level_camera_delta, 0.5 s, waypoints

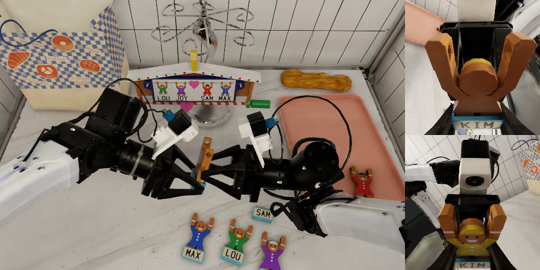R 13 483 249, -99 -10 3, -3 50 87, 39. L -9 506 236, 90 39 -18, 5 -51 -86, 48. Camera 714, 1 83 56, 100 -1 0

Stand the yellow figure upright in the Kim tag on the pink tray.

R497503495499498500461 L500497500501500499517
